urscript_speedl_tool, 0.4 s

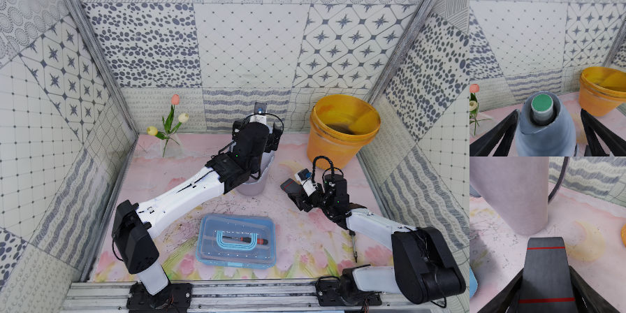R 242 789 470, -52 57 64, 77 0 63, 53. L 77 495 533, 20 16 97, 98 5 -21, 86. Camera 885, 0 77 63, 100 0 0

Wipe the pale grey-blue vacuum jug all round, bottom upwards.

speedl(in_tool([0.000, 0.000, 0.000, 0.00, 0.00, 0.00]), a=5) # right
rq_move(134) # right
speedl(in_tool([-0.011, 0.011, 0.009, 0.11, -0.04, 0.00]), a=5) # left
rq_move(0) # left
